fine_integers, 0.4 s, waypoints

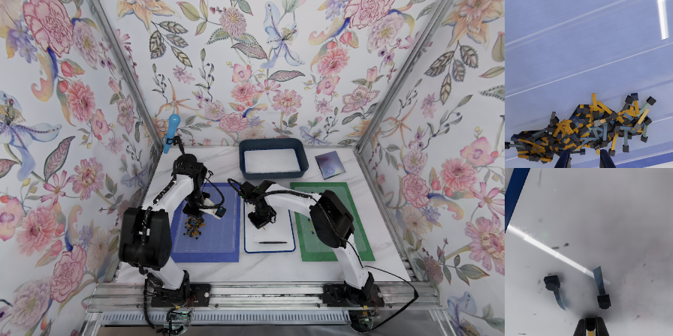R 265 14 22, -1 -2 -100, 57 -82 1, 6. L 278 266 91, 0 0 -100, -94 33 0, 21. Camera -138 65 873, 64 -1 -76, 0 -100 1
26476,1419,2193,29767,9403,-303,591,27771,26572,9068,18193,-25586,72,2075

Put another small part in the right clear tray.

26681,309,5633,29933,8736,-295,178,27762,26578,9065,18214,-25569,68,2108
